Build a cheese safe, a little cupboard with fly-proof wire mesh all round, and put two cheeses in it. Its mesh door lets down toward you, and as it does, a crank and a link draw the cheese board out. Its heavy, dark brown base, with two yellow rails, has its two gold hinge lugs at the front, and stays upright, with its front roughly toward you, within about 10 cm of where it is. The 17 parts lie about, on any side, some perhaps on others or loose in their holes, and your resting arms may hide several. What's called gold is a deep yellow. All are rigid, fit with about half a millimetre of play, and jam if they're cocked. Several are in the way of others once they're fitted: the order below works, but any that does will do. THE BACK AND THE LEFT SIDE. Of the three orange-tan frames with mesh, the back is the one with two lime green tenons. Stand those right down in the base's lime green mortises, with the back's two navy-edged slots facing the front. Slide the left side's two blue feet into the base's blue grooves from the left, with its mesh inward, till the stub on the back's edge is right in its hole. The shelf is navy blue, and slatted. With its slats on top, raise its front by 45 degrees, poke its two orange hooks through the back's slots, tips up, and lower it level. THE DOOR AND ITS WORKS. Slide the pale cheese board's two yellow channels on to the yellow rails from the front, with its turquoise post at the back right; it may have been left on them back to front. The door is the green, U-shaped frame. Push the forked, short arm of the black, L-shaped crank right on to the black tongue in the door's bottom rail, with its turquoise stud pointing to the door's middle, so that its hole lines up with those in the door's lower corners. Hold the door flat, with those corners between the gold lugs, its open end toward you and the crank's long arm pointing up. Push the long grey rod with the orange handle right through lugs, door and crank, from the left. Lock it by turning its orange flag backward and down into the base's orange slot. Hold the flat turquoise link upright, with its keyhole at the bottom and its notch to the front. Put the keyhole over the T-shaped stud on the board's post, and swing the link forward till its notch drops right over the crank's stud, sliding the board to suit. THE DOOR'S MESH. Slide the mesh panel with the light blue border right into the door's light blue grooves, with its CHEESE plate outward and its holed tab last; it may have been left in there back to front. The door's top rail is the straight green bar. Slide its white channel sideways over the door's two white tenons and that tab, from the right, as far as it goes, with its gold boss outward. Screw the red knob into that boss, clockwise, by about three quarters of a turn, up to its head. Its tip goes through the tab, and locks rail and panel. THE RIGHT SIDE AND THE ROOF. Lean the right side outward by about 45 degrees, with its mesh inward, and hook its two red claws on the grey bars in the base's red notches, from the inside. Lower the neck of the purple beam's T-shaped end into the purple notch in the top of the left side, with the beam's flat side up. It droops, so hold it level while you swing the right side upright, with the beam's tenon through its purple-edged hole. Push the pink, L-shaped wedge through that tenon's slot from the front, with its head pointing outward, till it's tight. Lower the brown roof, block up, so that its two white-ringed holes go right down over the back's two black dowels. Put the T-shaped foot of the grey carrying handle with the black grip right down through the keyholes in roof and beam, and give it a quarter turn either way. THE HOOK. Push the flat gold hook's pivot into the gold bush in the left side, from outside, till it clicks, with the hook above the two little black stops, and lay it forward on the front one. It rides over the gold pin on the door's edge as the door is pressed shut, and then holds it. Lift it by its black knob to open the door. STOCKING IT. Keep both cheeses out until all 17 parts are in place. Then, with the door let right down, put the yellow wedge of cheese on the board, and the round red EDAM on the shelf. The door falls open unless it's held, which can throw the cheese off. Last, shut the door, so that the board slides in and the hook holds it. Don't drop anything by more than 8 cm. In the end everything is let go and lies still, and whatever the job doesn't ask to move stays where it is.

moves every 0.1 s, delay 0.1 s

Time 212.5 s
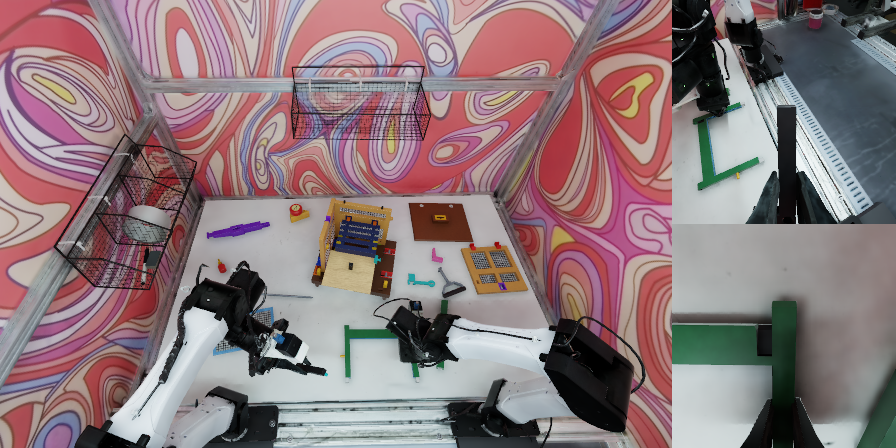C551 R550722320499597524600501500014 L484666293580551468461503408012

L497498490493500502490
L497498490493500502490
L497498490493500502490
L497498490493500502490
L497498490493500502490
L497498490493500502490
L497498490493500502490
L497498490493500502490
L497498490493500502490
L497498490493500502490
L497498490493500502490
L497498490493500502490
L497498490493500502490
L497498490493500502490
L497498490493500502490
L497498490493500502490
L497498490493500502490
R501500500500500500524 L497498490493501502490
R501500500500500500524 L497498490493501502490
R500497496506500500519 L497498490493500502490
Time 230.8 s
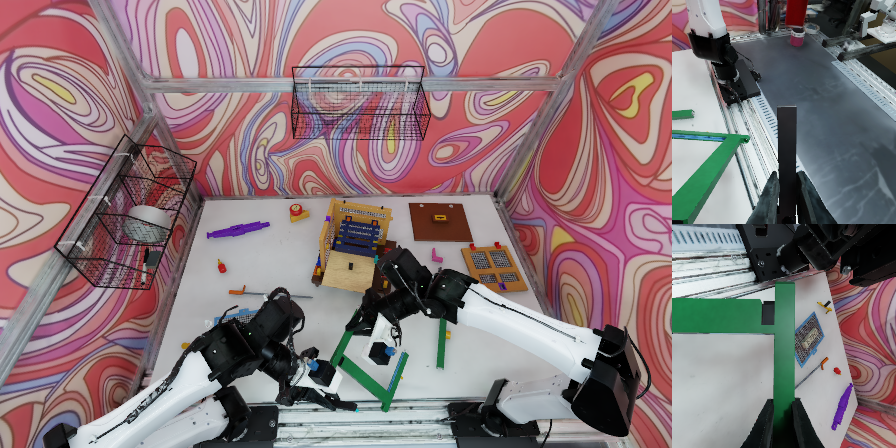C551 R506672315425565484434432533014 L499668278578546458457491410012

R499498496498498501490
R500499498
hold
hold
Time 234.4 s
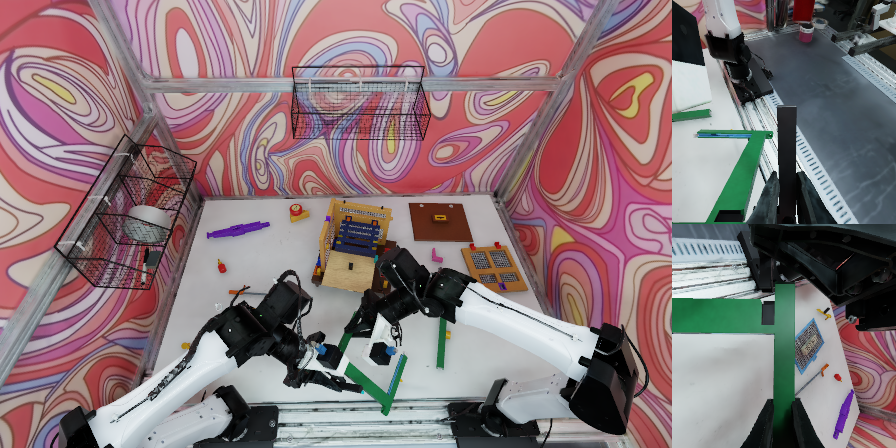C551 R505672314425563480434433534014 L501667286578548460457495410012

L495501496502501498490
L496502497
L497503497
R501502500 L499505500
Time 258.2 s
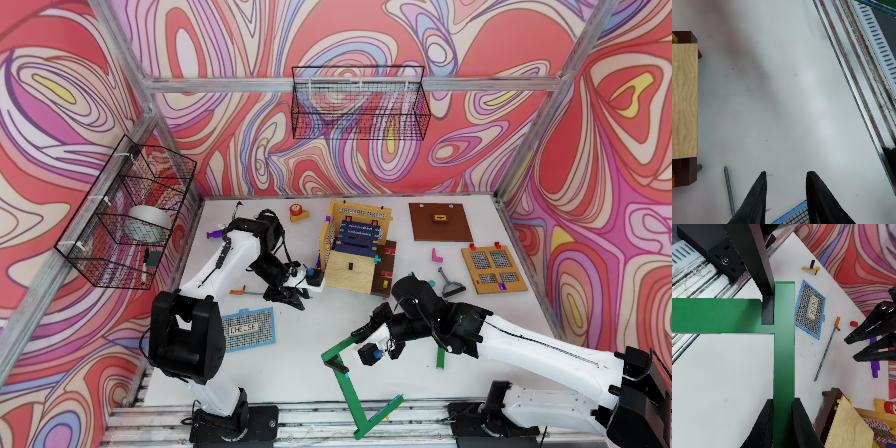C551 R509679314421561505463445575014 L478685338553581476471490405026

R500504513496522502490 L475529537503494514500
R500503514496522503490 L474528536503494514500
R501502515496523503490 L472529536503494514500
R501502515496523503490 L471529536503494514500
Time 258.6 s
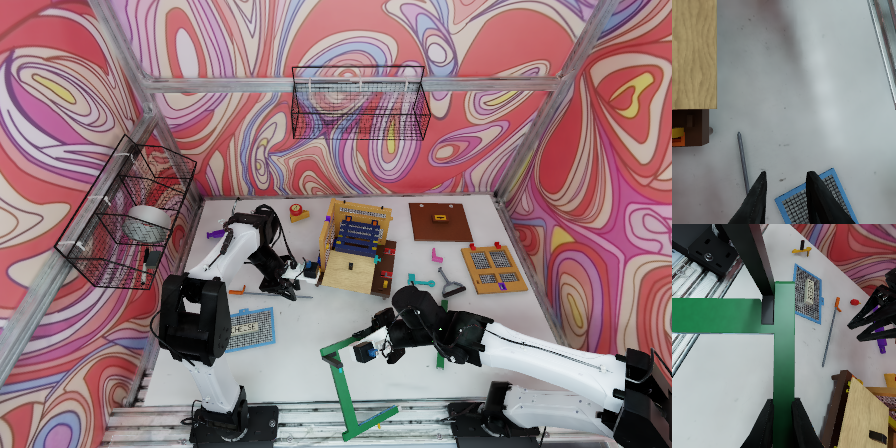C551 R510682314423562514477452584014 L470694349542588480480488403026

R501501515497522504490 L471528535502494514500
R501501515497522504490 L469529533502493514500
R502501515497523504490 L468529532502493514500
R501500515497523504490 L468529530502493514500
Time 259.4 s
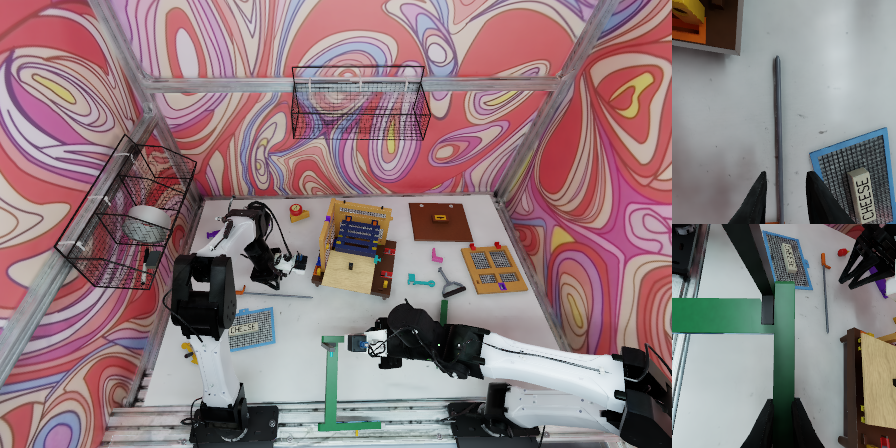C551 R512686315431566530506463593014 L456706362525596486493487401026

R505504518494532504490 L497505506
R506507518494532503490 L497505505
R506508518494532503490 L498505504
R506504518494532504490 L499503502
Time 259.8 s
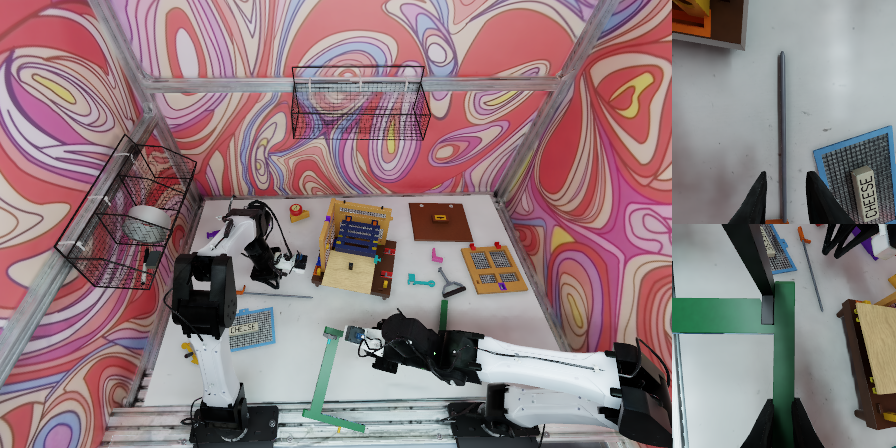C551 R513690316441569541531473591014 L456707363524596486493487401026

R505501518495532504490 L499501501
R504498518495532505490
R504498517496532505490
R505500517496533504490
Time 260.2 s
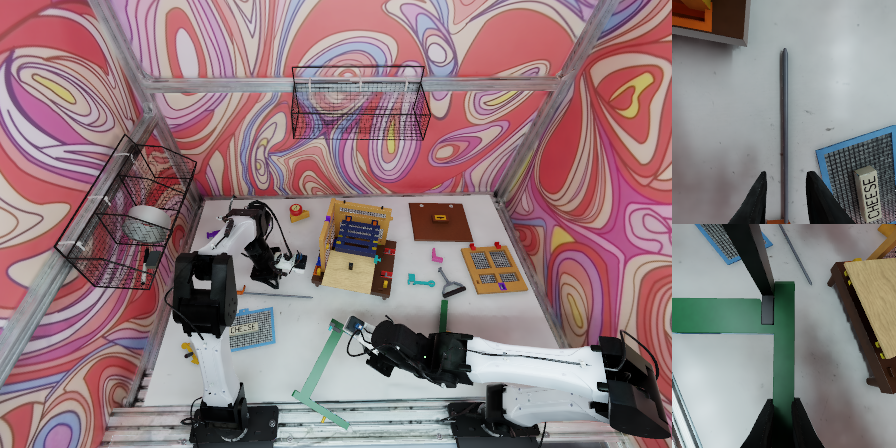C551 R515693318450573546551482584014 L456707363524596486494487401026

R506501516496532503490
R507502516496532503490
R508502516497532503490
R508503515497532502490
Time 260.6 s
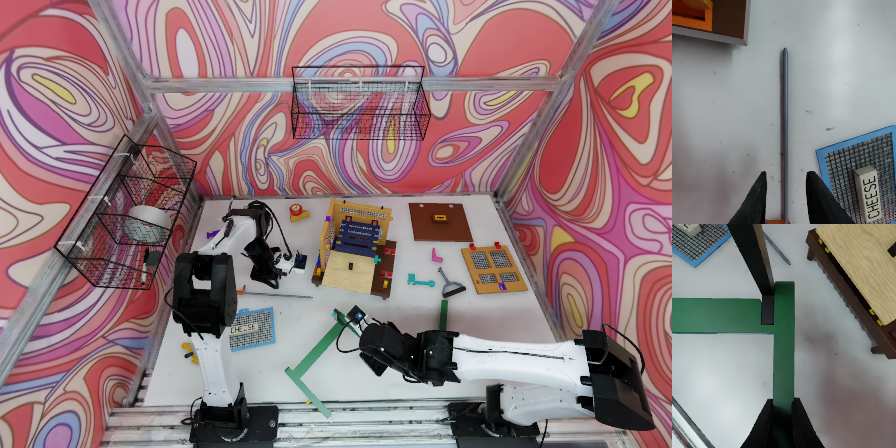C551 R516695319463579550573492567014 L456707363524596486494487401026

R508503516497532502490
R510503516498531501490
R511504516498531501490
R512504516498531500490
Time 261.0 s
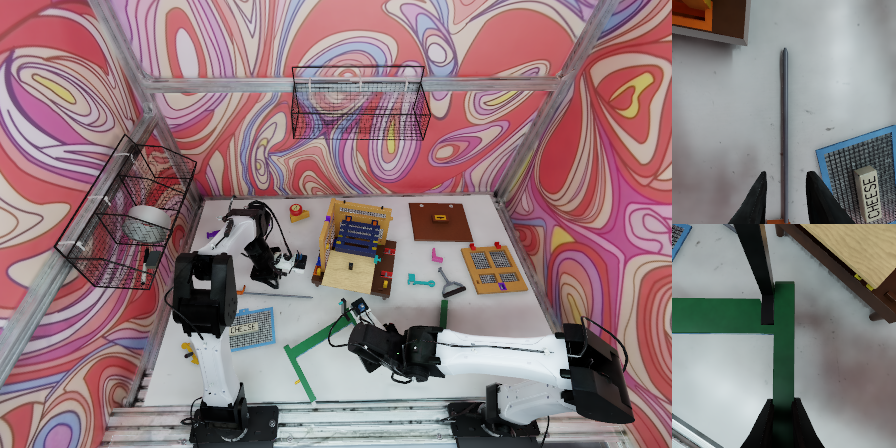C551 R517698320474583549587498550014 L456707363524596486494487401026

R512505516498531499490
R512505516498530499490
R513506515498530498490
R514507514498529498490
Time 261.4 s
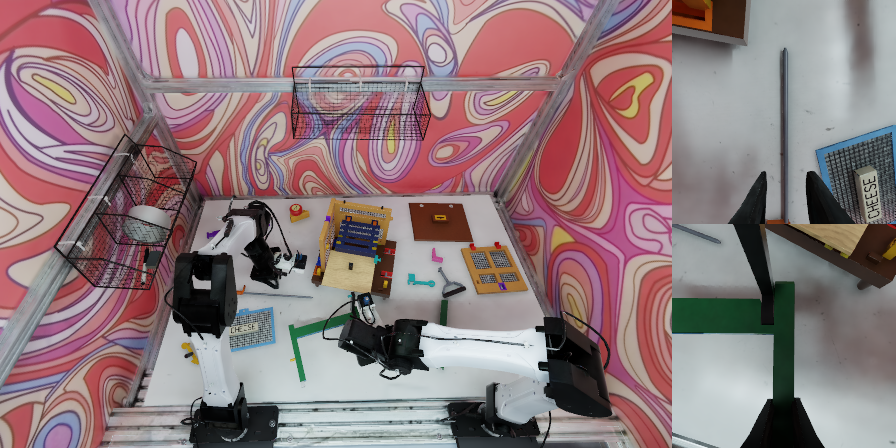C551 R518700321486588546597502526014 L456707363524596486494487401026

R512505512500521498490
R512506511500520497490
R511506510499520497490
R509505511500518497490
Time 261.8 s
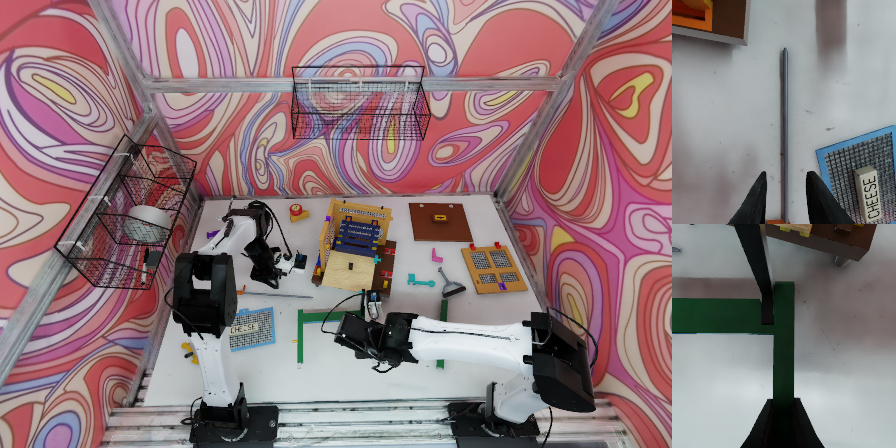C551 R520702322494591542600504505014 L456707363524596486494487401026

R511507511499519496490
R512507510498520496490
R511506510499517496490
R511504509501512495490
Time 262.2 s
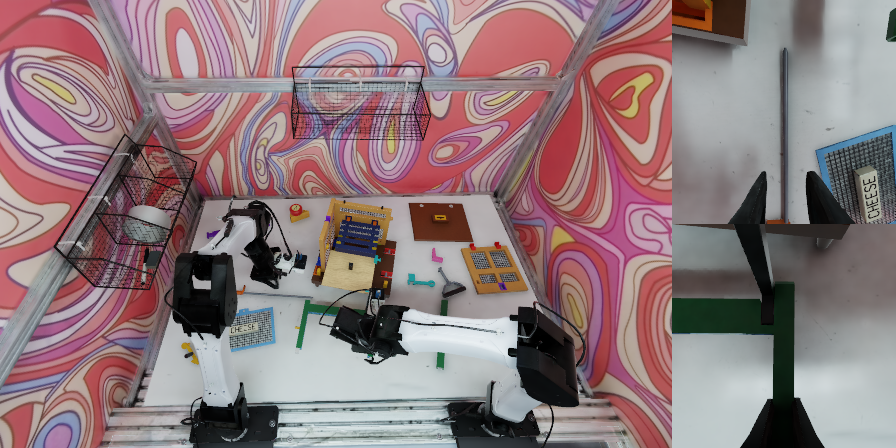C551 R520704323500594535599506484014 L456707363524596486494487401026

R510502508504507495490
R508501509505504494490
R507501510505503494490
R507501510505502493490
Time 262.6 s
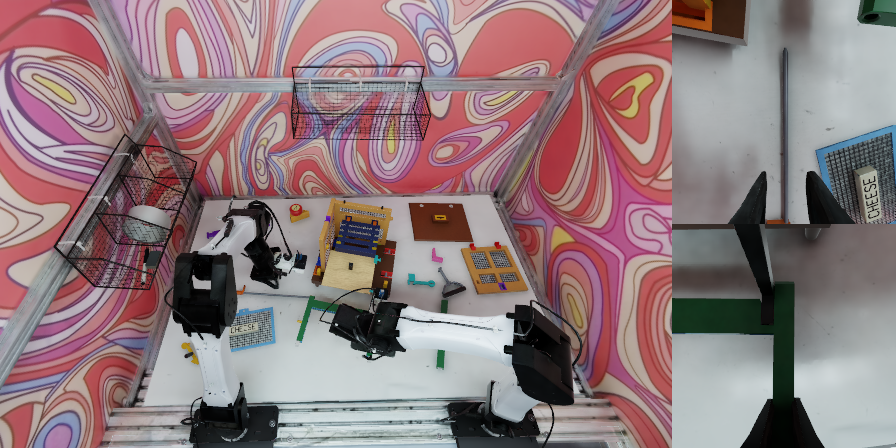C551 R521704323501594533598506480014 L456707363524596486494487401026

R507501510506501494490
R508499509506501495490
R506498508506501497490
R505498506504500497490
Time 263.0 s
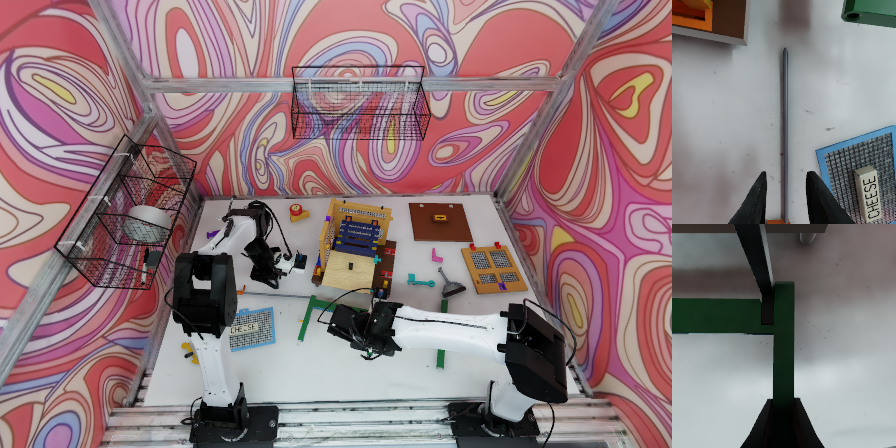C551 R521705324505594535598503479014 L456707363524596486494487401026

R503499504503500498490
R502500502
hold
hold
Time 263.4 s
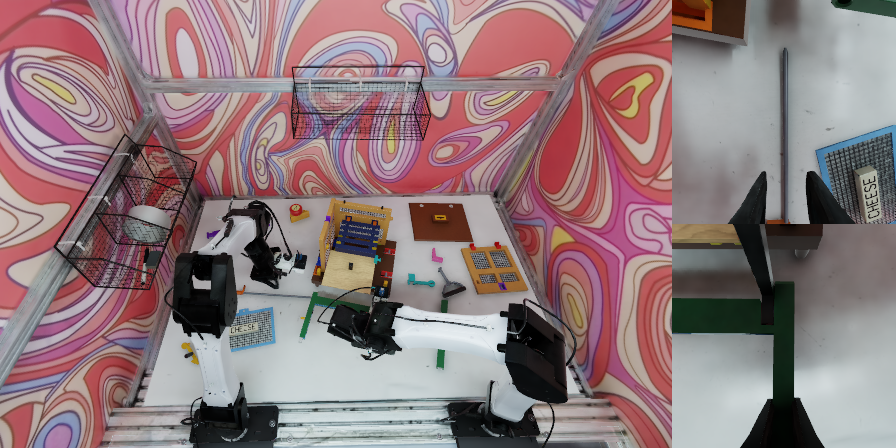C551 R522704325507592538598502478014 L456707363524596486494487401026

hold
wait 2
L504512498501501499500
L508522496502501499500
L510529494503501499500
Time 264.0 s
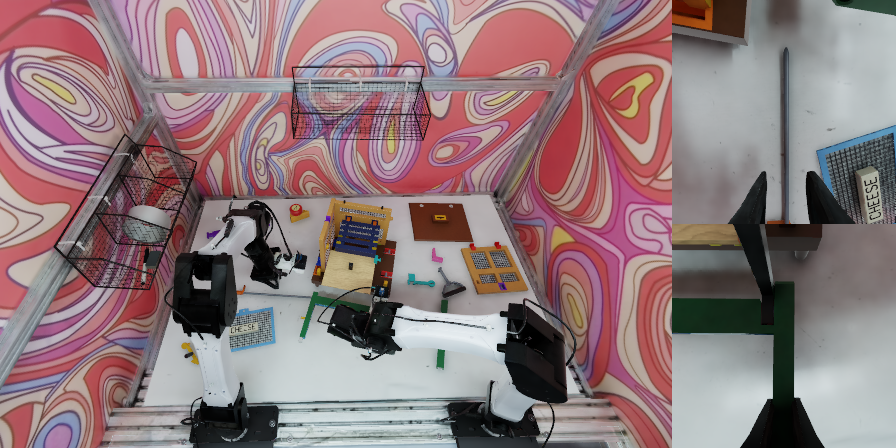C551 R522704325507592538598502478014 L455710363523596486494487401026

L509521498504500499500
L509515503505500499500
L508512506505500499500
L507512503503500499500
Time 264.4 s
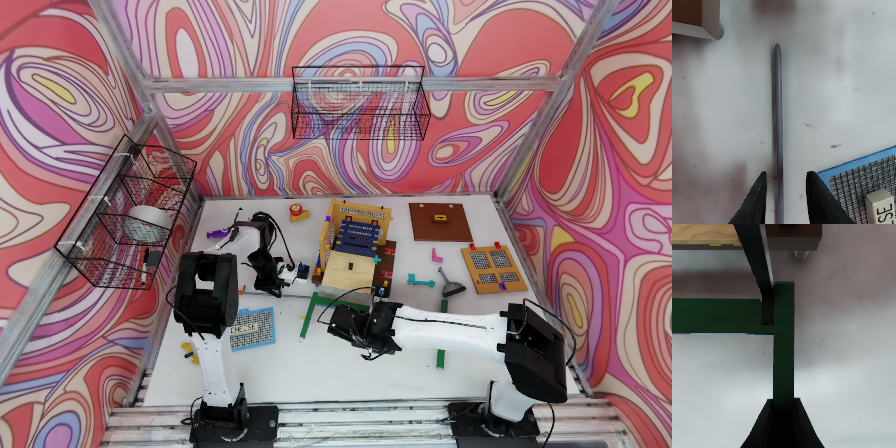C551 R522704325507592538598502478014 L457716361523596487493489401026

L507512501
L507512500
L506511499
L506512497
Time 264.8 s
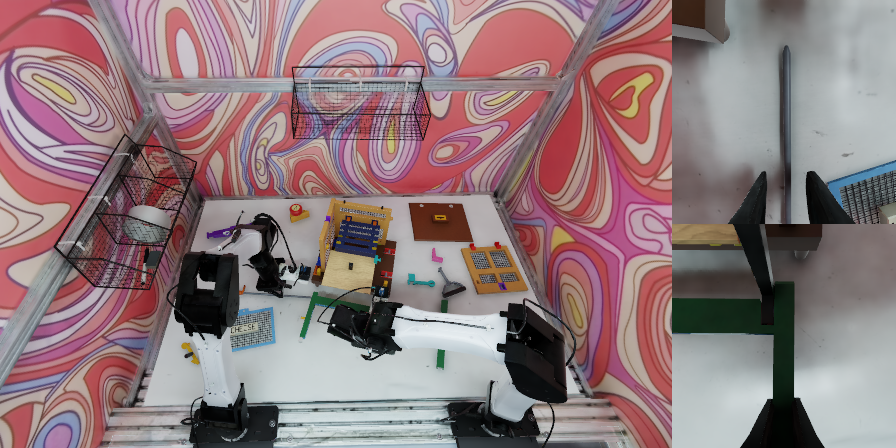C551 R522704325507592538598502478014 L458718362523597489493491401026

L506514497
L506515496
L506514496
L505511496
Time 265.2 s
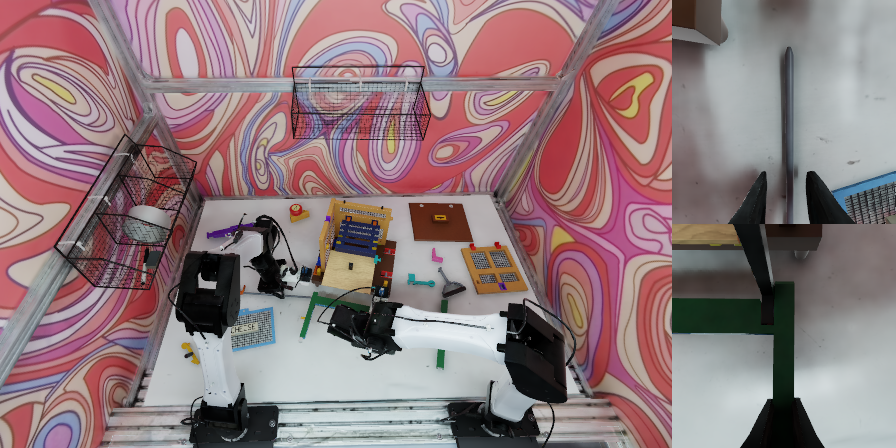C551 R522704325507592538598502478014 L458720362523597490493491401026

L504509497
L504508497
L504507496
L504507495
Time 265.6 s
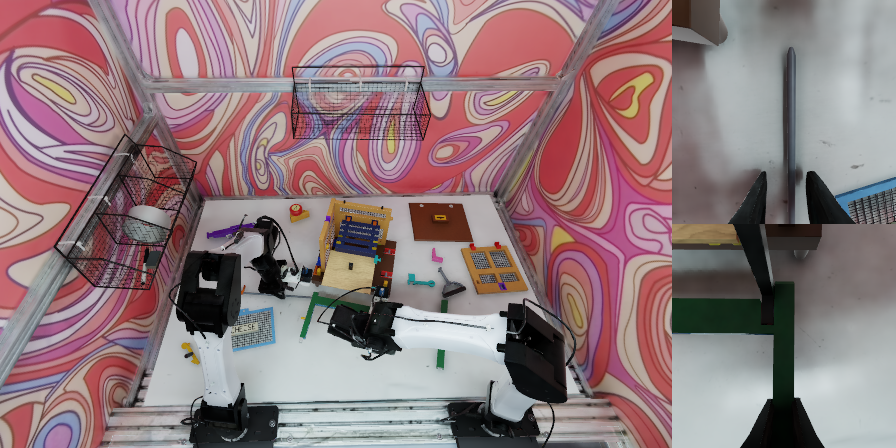C551 R523704325507592538598501478014 L458721362523597490493492401026

L504507495
L503506496
L503504498
L502502499
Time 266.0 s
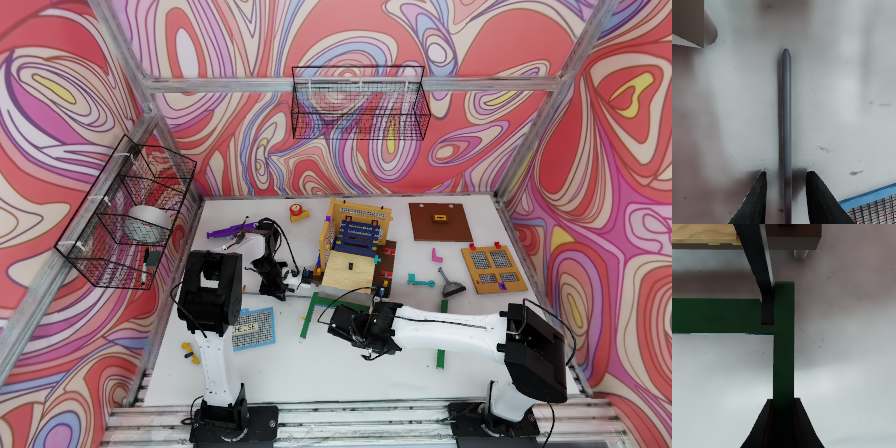C551 R523704325507592538598501478014 L459722361523597489493490401026

L502501499
L502501499500500499474
L502501499500500499474
L502501499500500499491
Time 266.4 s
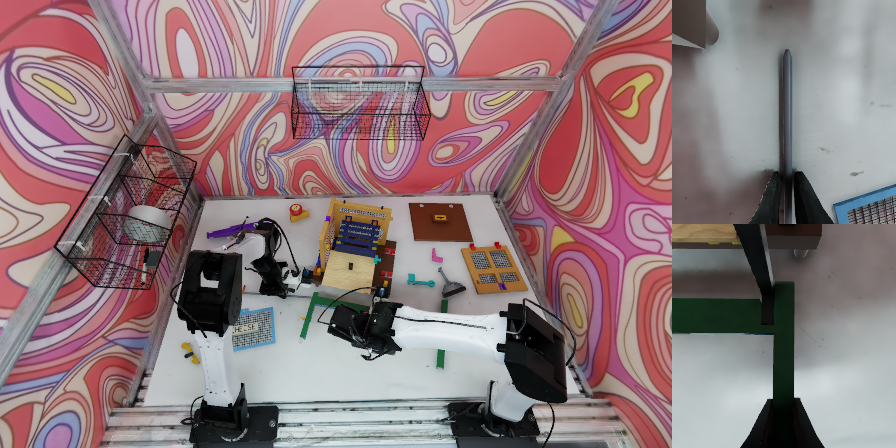C551 R523704325507592538598501478014 L459722361523597489493491401007

hold
L501501499
hold
L501497499
L501493499
L501484499
L501475499
L500463499
L498453503
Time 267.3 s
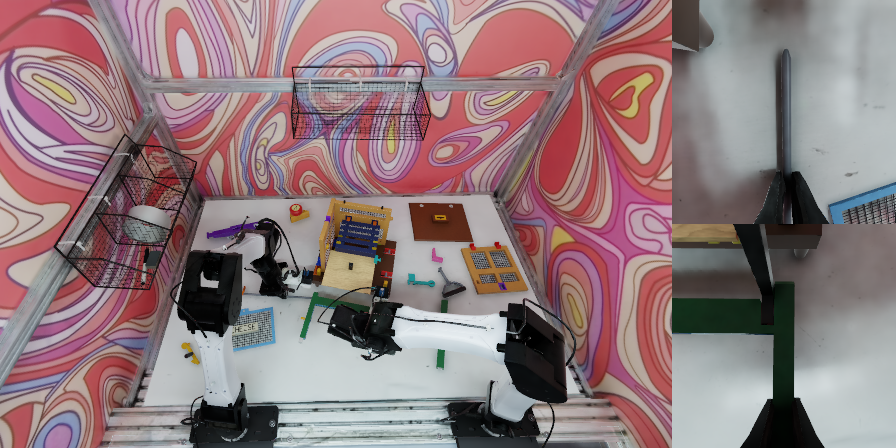C551 R522704325507592538598501479014 L459722360524596487493488401005

L498457505
L497467503
L496479500
L496484500
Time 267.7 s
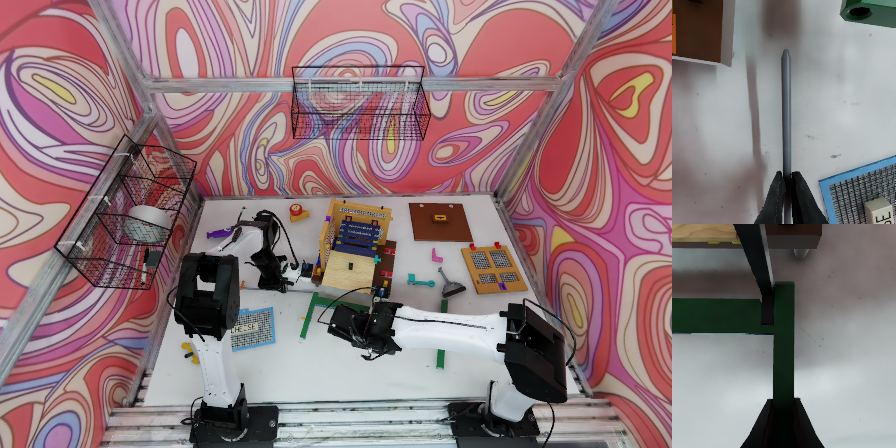C551 R522704325507592538598501479014 L460714361525596487493489401005

L496485503
L496485504
L497486504503499501496
L498488504503500501496
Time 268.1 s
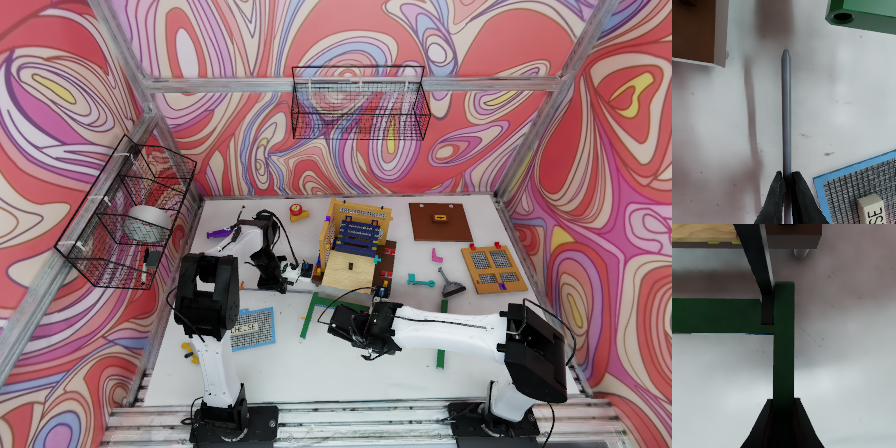C551 R522704325507592538598501479014 L460712360525596487493488401005

L498494502
L498499501
L498502500
L498502500
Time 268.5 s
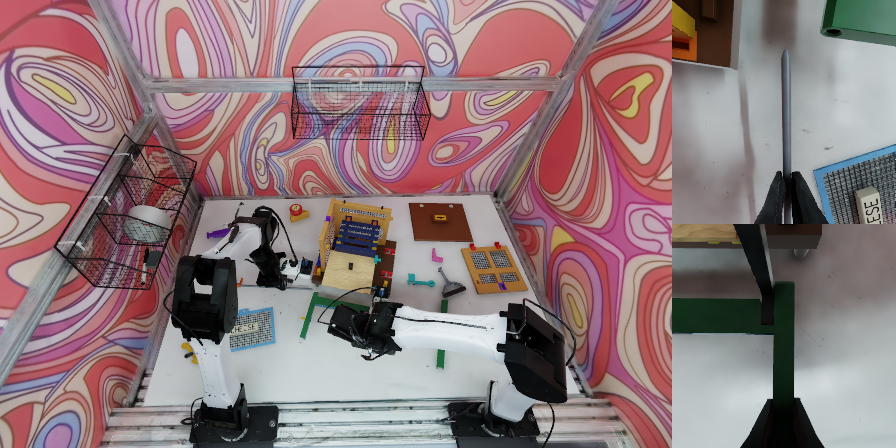C551 R522704325507592538598501479014 L460710361525596489493490401005

L498502501
L499502501
L499502500
L499502500
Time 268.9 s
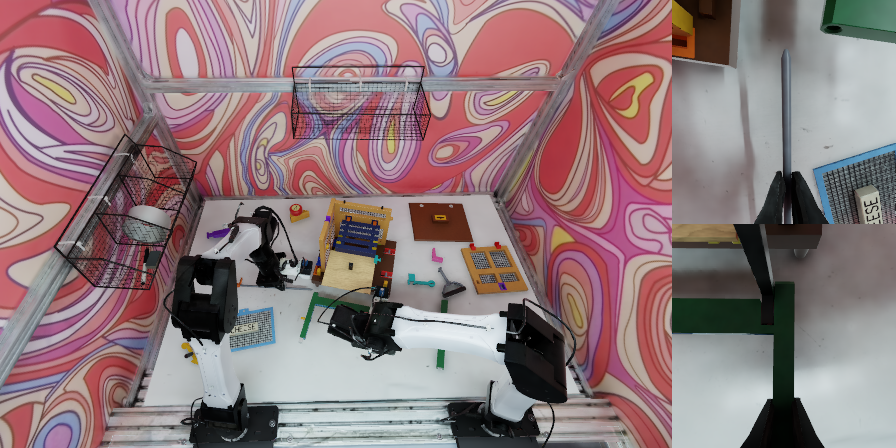C551 R522704325507592538598501479014 L460710361524596489493490401005

L499502501
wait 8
L501498508506503496496
L501494516512506492496
L500491523518507491496
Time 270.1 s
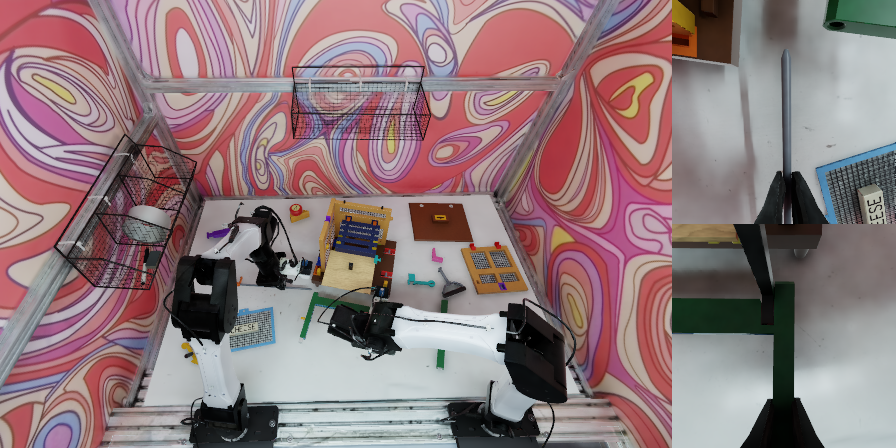C551 R522704325507592538598501479014 L459710362525597491492493401005

L500487525521508489496
L498485526525507492496
L498484527526506494496
L499487522521504496496
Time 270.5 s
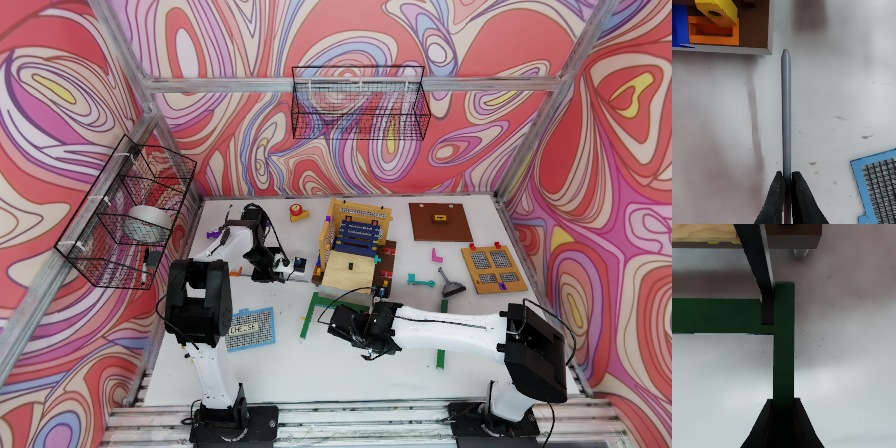C551 R522704325507592538598501479014 L456709370530595509485514402005

L501491522520503497496
L502495520519502497496
L502496517518502497496
L502493517516501497496
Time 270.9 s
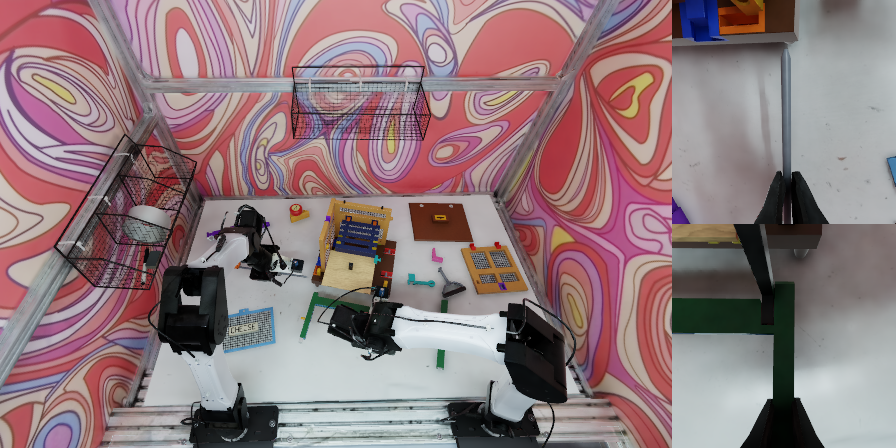C551 R522704325507592538598501479014 L455710374530593522483527405005

L504491518517502496496
L506490517517503496496
L507491515517504495496
L507490516517504495496
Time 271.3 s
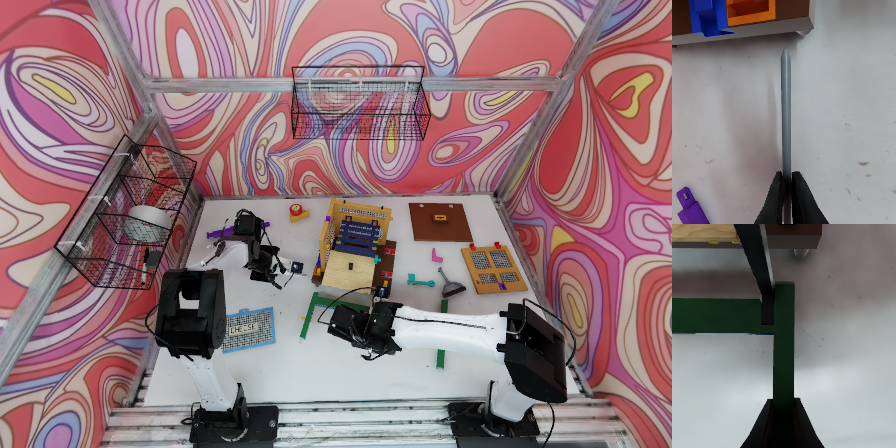C551 R522704325507592538598501479014 L455711377531590531481538409005

L506488514515503495496
L505487511511502496496
L505486509509502496496
L505487506507502497496
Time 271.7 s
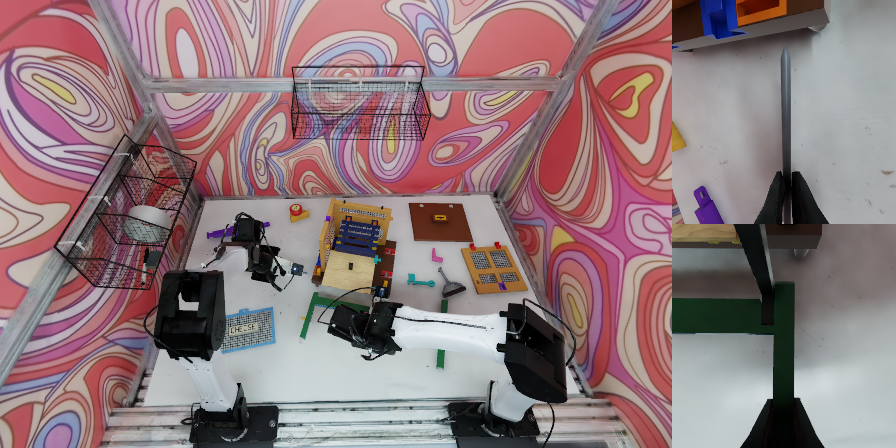C551 R522704325507592538598501479014 L456711379533587537480545413005

L504488504506501497496
L504489502505501497496
L503490502504501497496
L502494501502501498496
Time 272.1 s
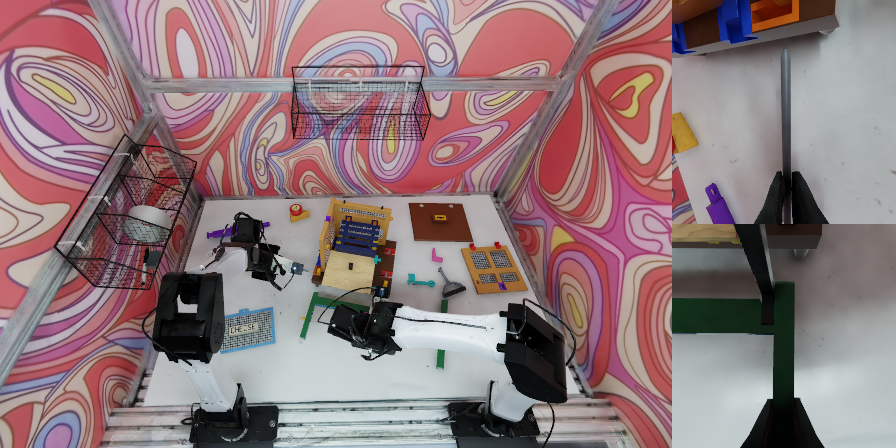C551 R522704325507592538598501479014 L457709380534585540480549415005

hold
hold
hold
hold
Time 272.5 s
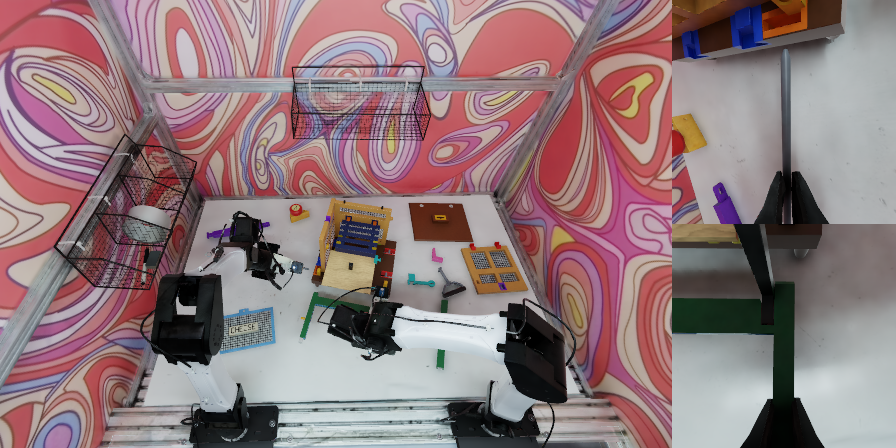C551 R523704325507592538598501479014 L457708380536584541480550416005

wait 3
R502499508
R504499516500499500490
R505498522500498501490
R504498524500497501490
R500498516500496501490
R499498514500495501490
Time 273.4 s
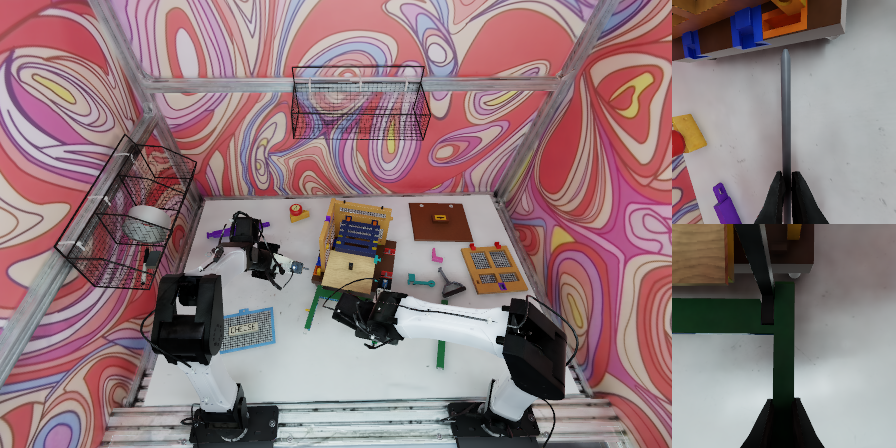C551 R525704331508592538598501478014 L457708380536584541480550416005

R499498513500495501490
R500498515500496502490
R499498512
R498499510
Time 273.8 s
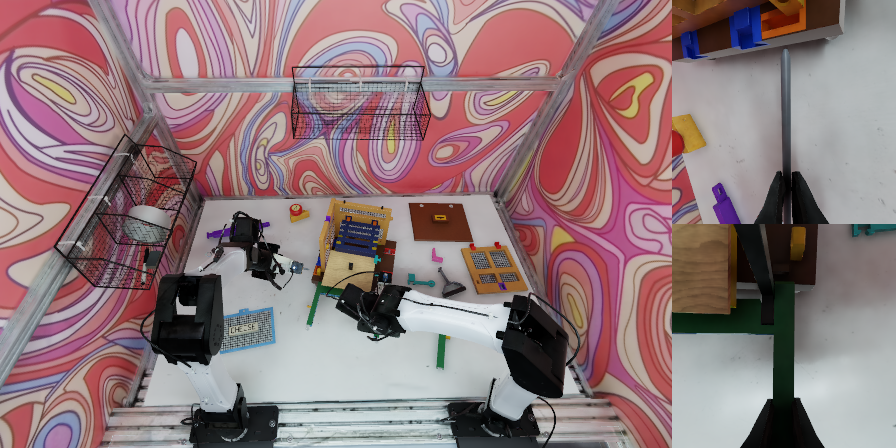C551 R526704335507592538598500481014 L457708380536584541480550416005

R497500508
R498500509
R499501510
R499501511
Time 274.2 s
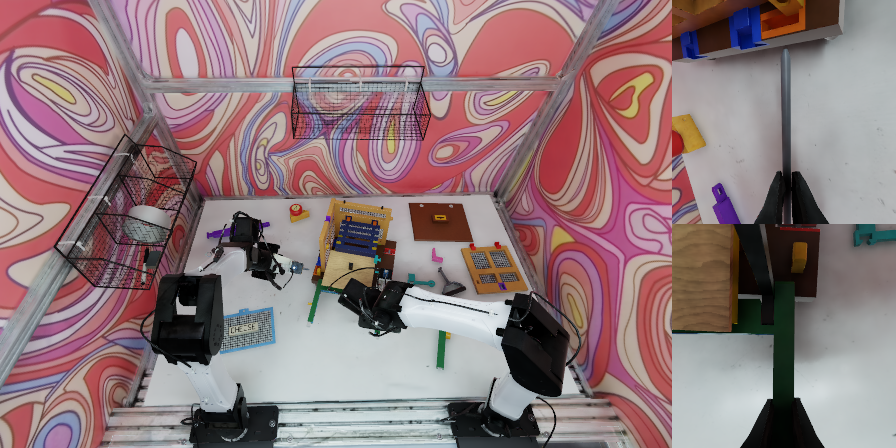C551 R527704338506592538598501482014 L457708380536584541480550416005

R498501508
R497500506
R496499503
R496499503
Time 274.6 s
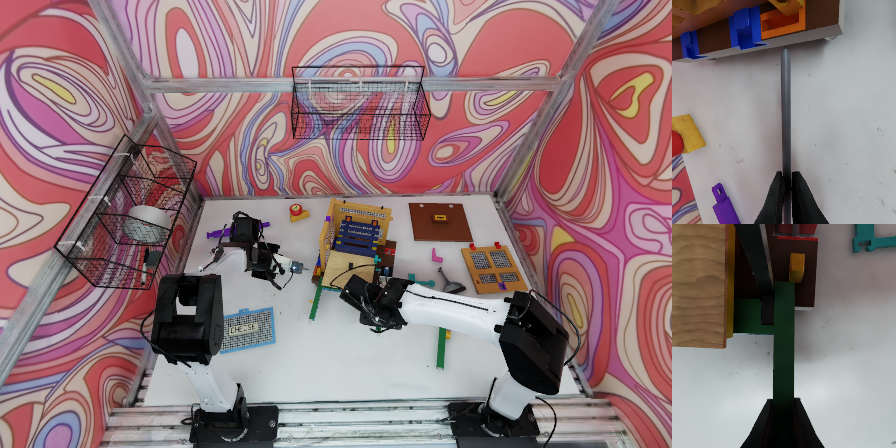C551 R528705339507592538598500482014 L457708380536584541480550416005

R496499503
R496499502
R497499502
R497499502
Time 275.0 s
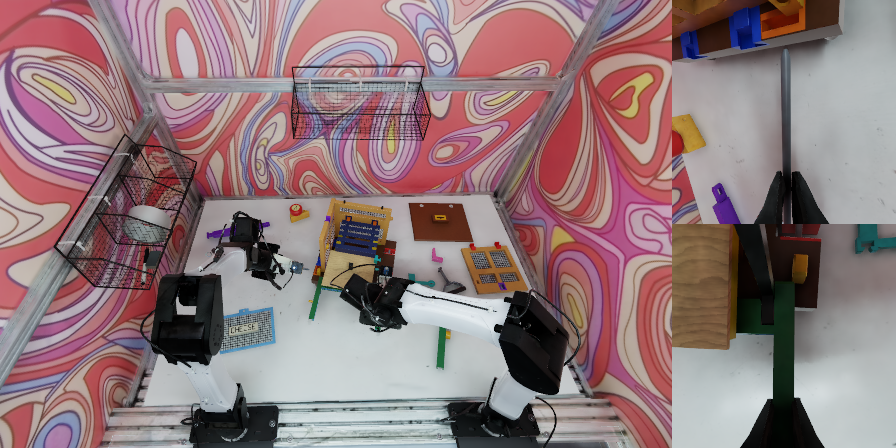C551 R527705340505592538598501483014 L457708380536584541480550416005

R498499501
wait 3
R498498500500499499490
R497498500501498499490
R496498500
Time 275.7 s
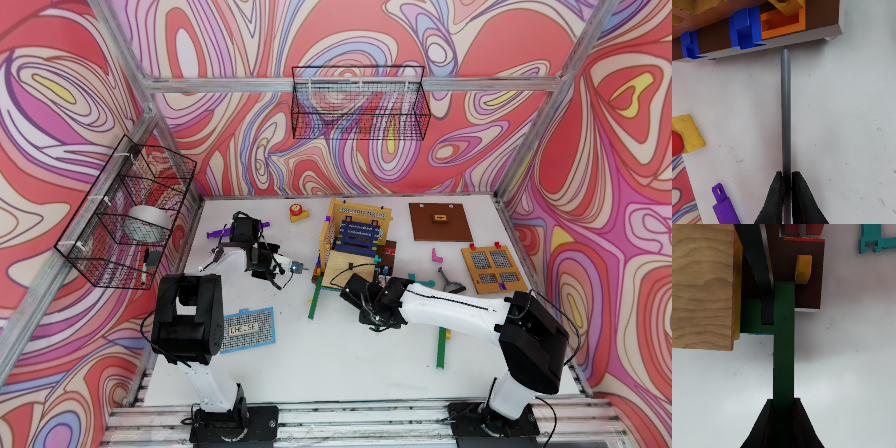C551 R527705340505593538599502483014 L457708380536584541480550416005

R497497500
R498496501
R498496501
R498496501
R498496501
R498497501
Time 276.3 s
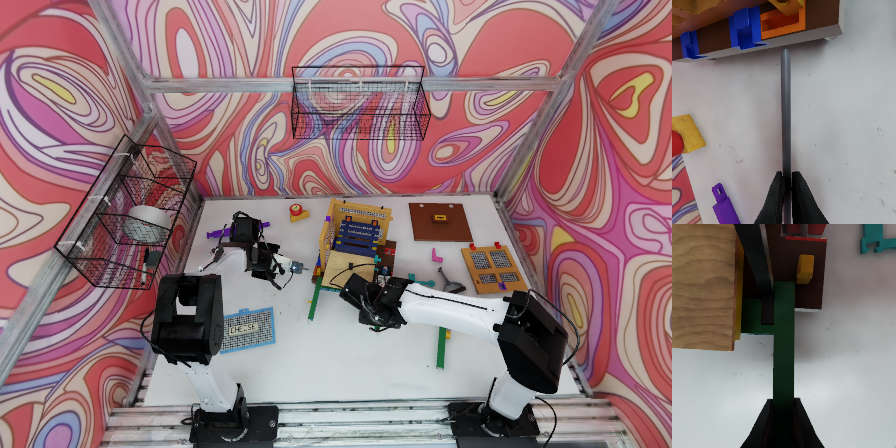C551 R526705340505593538599501484014 L457708380536584541480550416005

R499498500
hold
hold
hold
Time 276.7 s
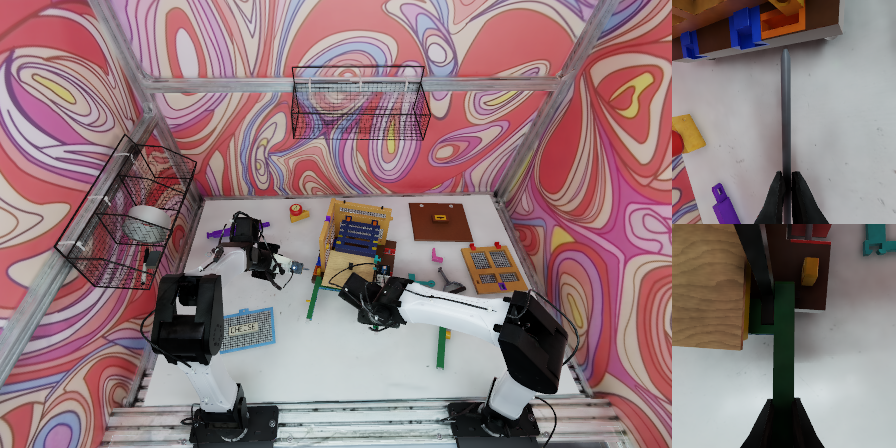C551 R526705340504592538599502484014 L457708380536584541480550416005

R502500501
R502500501
hold
hold
hold
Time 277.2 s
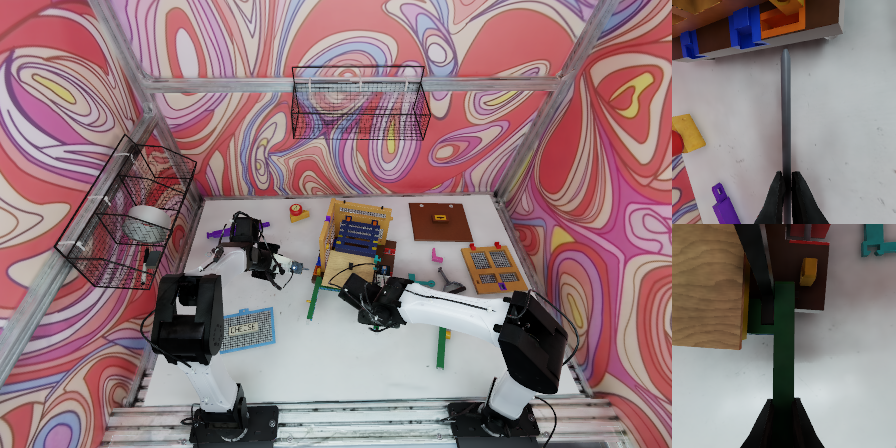C551 R526704340505592538599501484014 L457708380536584541480550416005

R502501503
R503501506500501500490
R504501508
R503501509
R504501508
